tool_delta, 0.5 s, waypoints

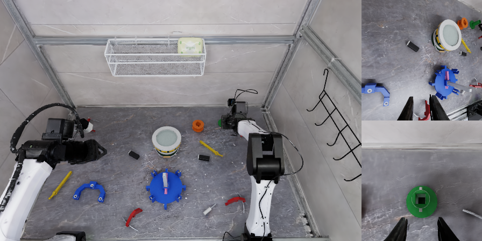R 249 822 700, -5 72 69, 100 3 4, 40. L -293 651 403, 37 80 47, 91 -42 -1, 20. Camera 885, 0 76 65, 100 0 0

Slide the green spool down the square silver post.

R509498501499503498501 L516492489493507505499
